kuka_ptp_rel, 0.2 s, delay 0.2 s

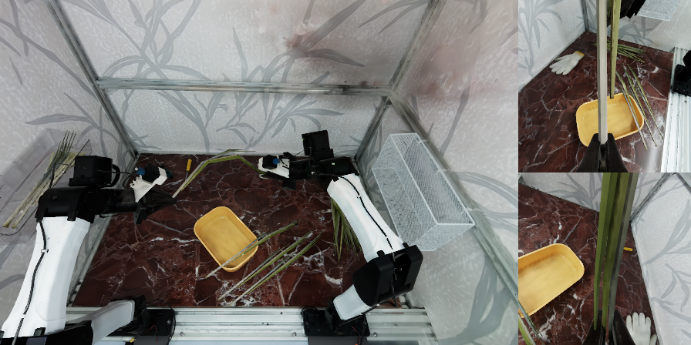R joints 17 91 93 -47 -44 -64, 354 -76 331, 29 81 -51, 91 -6 42, 6. L joints 3 67 82 -72 54 51, 241 183 352, 36 -79 -50, -91 -42 1, 6. Camera -109 -39 895, 64 -2 -77, 0 -100 3

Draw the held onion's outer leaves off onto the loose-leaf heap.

R: PTP_REL {A1 0.04, A2 -0.08, A3 -0.06, A4 0.03, A5 0.03, A6 0.03}
R: GRIP(4.3)
L: GRIP(3.7)
